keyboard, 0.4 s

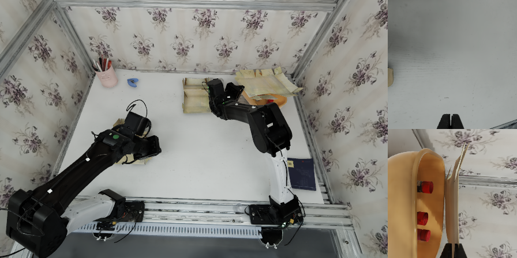R 228 707 645, 73 16 67, 11 -99 11, 2. L -132 717 330, 42 87 27, 89 -45 8, 0. Camera 832, 1 86 51, 100 -1 0

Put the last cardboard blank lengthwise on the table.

R> r2 x1
